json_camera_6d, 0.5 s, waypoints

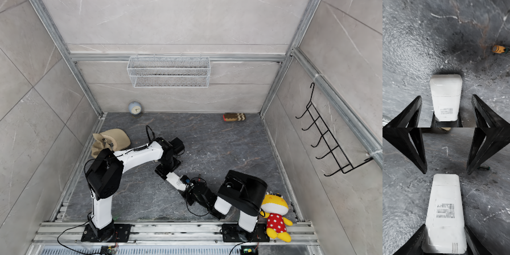R -41 309 884, -67 -11 73, 64 -60 49, 53. L -115 237 898, -1 65 76, 64 -58 50, 73. Camera 893, 1 -64 -77
{"right": {"position": [-0.041, 0.309, 0.884], "rotation": [-0.383, -0.794, -0.472, 0.636, -0.597, 0.489], "gripper": 0.053}, "left": {"position": [-0.115, 0.237, 0.898], "rotation": [-0.765, -0.495, 0.413, 0.644, -0.580, 0.499], "gripper": 0.073}}

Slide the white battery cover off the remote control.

{"right": {"position": [-0.036, 0.318, 0.888], "rotation": [-0.407, -0.799, -0.443, 0.636, -0.596, 0.491], "gripper": 0.041}, "left": {"position": [-0.115, 0.248, 0.910], "rotation": [-0.769, -0.497, 0.402, 0.639, -0.582, 0.503], "gripper": 0.072}}
